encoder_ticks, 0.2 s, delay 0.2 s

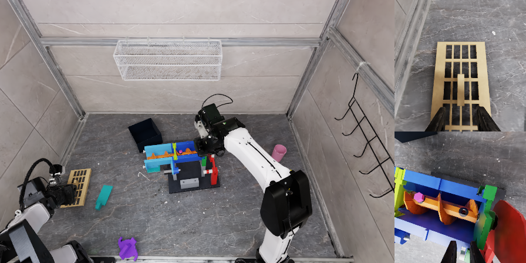R joints 28 101 91 -55 -6 7, 369 -91 190, 33 30 -90, 39 -91 -15, 15. L joints 38 68 22 -4 20 23, 266 437 62, 69 10 -71, 14 -99 0, 35. Camera -115 -77 873, 65 1 -76, 1 -100 0
2362,3196,3086,1426,1980,2131,15,2477,2827,2302,2007,2277,2314,35

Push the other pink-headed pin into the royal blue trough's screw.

2354,3185,3082,1436,1993,2130,15,2477,2827,2302,2007,2277,2314,35
